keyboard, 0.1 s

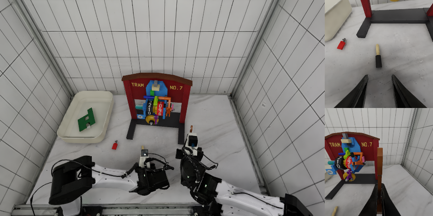R 116 633 370, 11 1 99, 99 1 -11, 6. L -90 834 335, -12 60 79, 99 9 8, 50. Camera 880, 0 76 64, 100 0 0

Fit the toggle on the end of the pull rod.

R> x6 L> f3 s1 i1 l1
